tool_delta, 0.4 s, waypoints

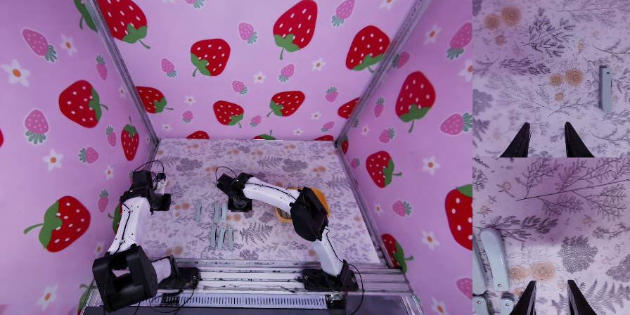R 15 833 376, 1 99 15, 100 -1 -4, 31. L -312 769 368, 2 93 36, 100 -1 -2, 34. Camera 895, 0 78 63, 100 0 0

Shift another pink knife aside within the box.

R518657462503504497501 L500500500500500500499
